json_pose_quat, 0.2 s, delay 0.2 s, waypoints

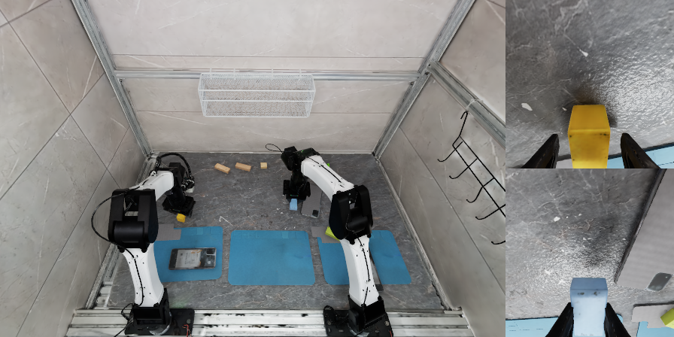R 413 -143 69, -3 -1 -100, -9 -100 1, 28. L 375 308 24, 0 -1 -100, -26 -96 1, 57. Camera -133 31 891, 66 -1 -75, 1 -100 1
{"right": {"position": [0.413, -0.143, 0.069], "rotation": [0.004, 0.999, -0.045, -0.013], "gripper": 0.028}, "left": {"position": [0.375, 0.308, 0.024], "rotation": [0.005, 0.991, -0.132, 0.001], "gripper": 0.057}}

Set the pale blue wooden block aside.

{"right": {"position": [0.400, -0.106, 0.065], "rotation": [0.000, 0.999, -0.050, -0.001], "gripper": 0.017}, "left": {"position": [0.375, 0.308, 0.023], "rotation": [0.005, 0.992, -0.127, 0.001], "gripper": 0.056}}
